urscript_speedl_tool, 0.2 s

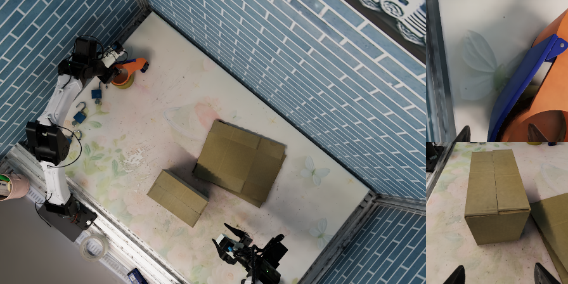R 30 1188 -215, -68 50 53, 61 0 79, 59. L -375 1308 387, 31 90 30, 69 0 -73, 51. Camera 1355, 0 100 8, 100 0 0

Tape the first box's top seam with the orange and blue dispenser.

speedl(in_tool([0.000, 0.000, 0.000, 0.00, 0.00, 0.00]), a=5) # right
rq_move(89) # right
speedl(in_tool([0.004, -0.002, -0.002, 0.00, 0.00, 0.00]), a=5) # left
rq_move(122) # left
